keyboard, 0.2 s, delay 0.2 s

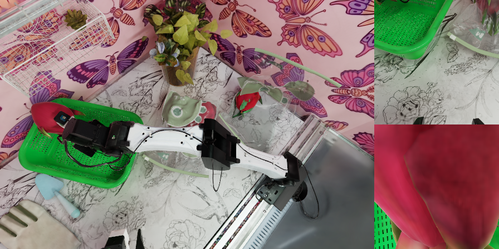R -343 637 232, -71 62 33, 44 2 90, 13. L -131 557 -56, -13 56 82, 99 0 15, 36. Camera 749, 1 92 39, 100 -1 0

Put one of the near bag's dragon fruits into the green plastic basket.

R> w1 x13 L> x1
